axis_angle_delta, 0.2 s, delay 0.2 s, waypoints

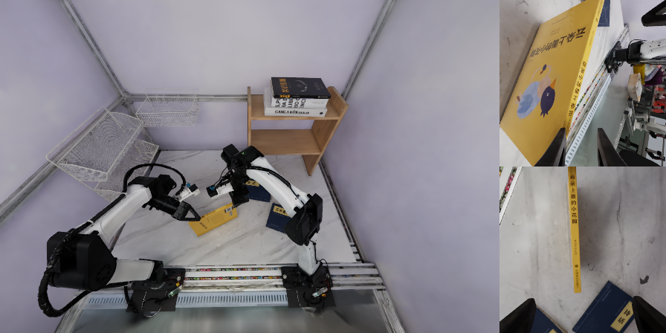R 267 9 204, -9 34 -94, 90 43 7, 90. L 190 149 166, -20 -79 -58, -39 -48 79, 25. Camera -56 -61 795, 63 -1 -77, -1 -100 1

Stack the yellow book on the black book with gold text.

right position: -1.4 -0.2 -0.8; rotation: 0.14 0.93 0.35 4.6; gripper: 9.0
left position: 0.6 -0.1 -0.1; rotation: -0.30 -0.95 0.09 1.9; gripper: 2.6
